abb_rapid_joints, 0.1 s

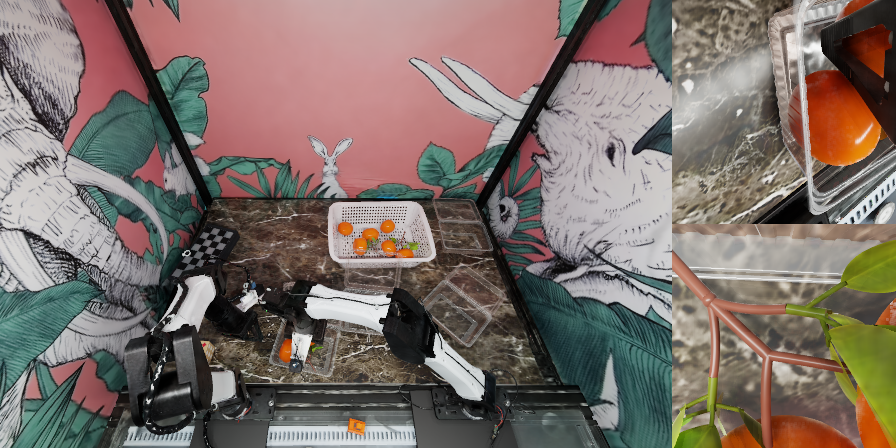R joints 69 138 117 -70 1 -101, 167 130 30, 0 -1 -100, 18 98 -1, 63. L joints 15 77 46 -78 26 37, 140 261 96, -19 -50 -85, -27 -80 53, 15. Camera -122 61 882, 64 -1 -77, 0 -100 1
T_ROB_R: MoveAbsJ [69.3,138.2,117.1,-69.5,0.6,-101.4], vmax, fine, tool0;
T_ROB_R: g_MoveTo 63.4;
T_ROB_L: MoveAbsJ [14.9,76.9,45.7,-78.2,25.8,37.0], vmax, fine, tool0;
T_ROB_L: g_MoveTo 15.3;

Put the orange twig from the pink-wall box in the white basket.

T_ROB_R: MoveAbsJ [69.3,138.1,117.3,-69.7,0.6,-101.4], vmax, fine, tool0;
T_ROB_R: g_MoveTo 55.8;
T_ROB_L: g_MoveTo 15.6;
